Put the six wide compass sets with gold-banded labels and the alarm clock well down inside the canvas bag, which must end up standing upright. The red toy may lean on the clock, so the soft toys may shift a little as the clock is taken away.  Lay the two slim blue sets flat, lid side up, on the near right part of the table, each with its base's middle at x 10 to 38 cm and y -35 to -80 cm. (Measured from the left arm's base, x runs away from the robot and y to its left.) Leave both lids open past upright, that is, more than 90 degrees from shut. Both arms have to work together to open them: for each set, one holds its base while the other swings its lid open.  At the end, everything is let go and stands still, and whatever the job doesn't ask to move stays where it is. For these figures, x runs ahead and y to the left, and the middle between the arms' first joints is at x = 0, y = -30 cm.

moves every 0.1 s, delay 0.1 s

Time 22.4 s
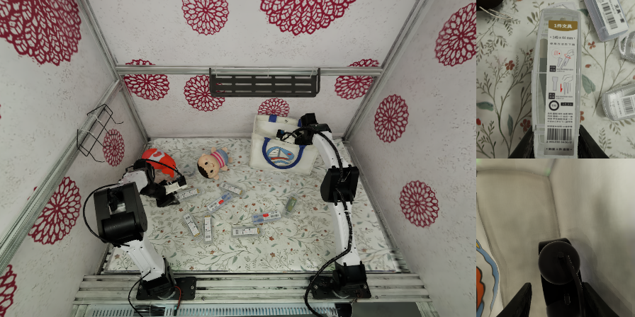C550 R562697433462582542534470589051 L434712367541588523536507407038

R481479494501493512500 L533456524514506490490
R481474494502493513500 L532454526515505489490
R481469495504493514500 L533453527516505488490
R481467495504493516500 L539451529517506487490
R485469494503495514500 L533454526516505489490
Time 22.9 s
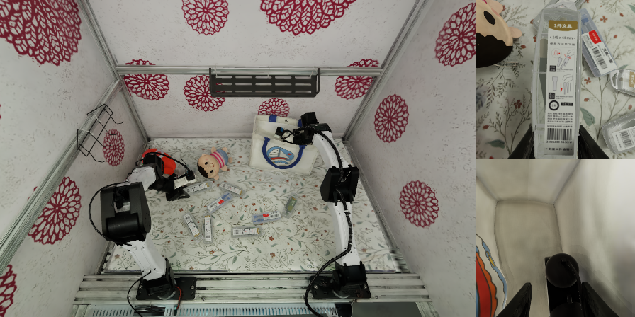C550 R556692434448575541532472591051 L446706373551582526529512405038

R487463493504495514500 L534453526516506488490
R489457492505494514500 L534453527516506488490
R491452492506494515500 L539450530516507487490
R495458493505496512500 L533455525514506488490
R504455492506497508500 L534458524513507487490
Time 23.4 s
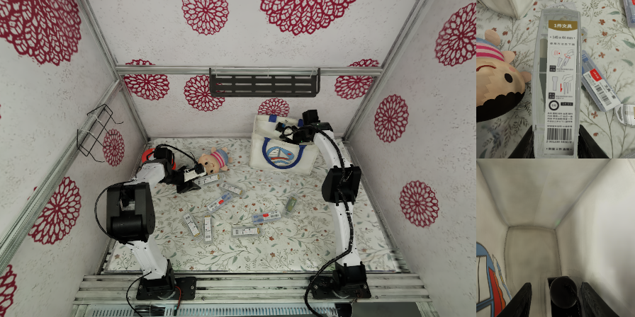C550 R551683433435564541530471591051 L459699379560575530523520405038

R511453491507499504500 L535461524513507487490
R515449491509499501500 L540460527514509486490
R513455491508499501500 L534461523513508488490
R514460489508500496500 L535458524513508487490
R514464488508501493500 L536457524513508486490
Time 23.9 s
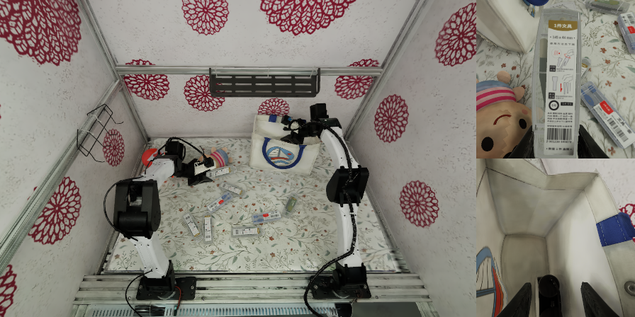C550 R555671433433558547530464588051 L472694386569566530517526405038

R517466487508502489500 L541455527514509485490
R516474488506502490500 L534459521513508487490
R517480488505503488500 L534457521513509487490
R518484487504503486500 L535455522514510487490
R519484486504504484500 L540452526515511486490
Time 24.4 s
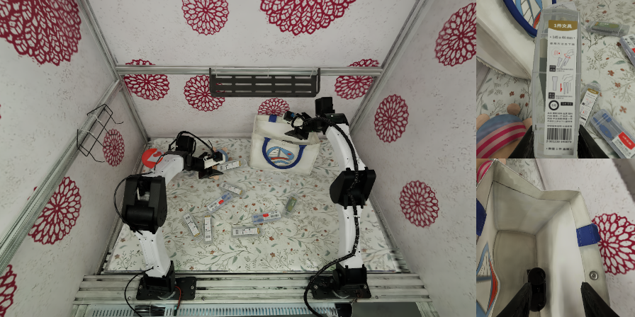C550 R557661431439558554527452583051 L484689393577557529512532406038

R515485486503503487500 L533457519513509487490
R513482484505503485500 L534457517512510487490
R513480481506503482500 L534455518512510487490
R511483481505503483500 L531456519513510487490
R504477478506501482507 L521461511511507489490
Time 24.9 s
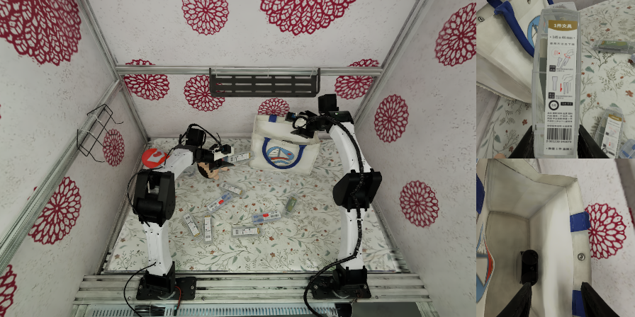C550 R562657428452564560521442579051 L496684401584547526506539408038

R501475475506501481507 L512466504508505492490
R492476469501499486500 L505468502507504493490
R485477463497498491500 L504470502506504494490
R482478462495497496500 L503470503507503494490
R479485460493496498500 L504470503507503494490
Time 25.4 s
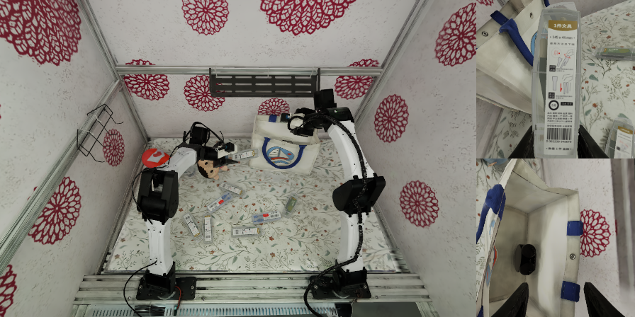C550 R557648421459567562510436576057 L500682402587543524505542409038

R476491457492495500500 L503474501506503495490
R473494456492495501500 L502480500504502497490
R471500456491495503500 L501486500503501498490
R470504458491494503500 L500491499
R469508460490494504500 L499494499
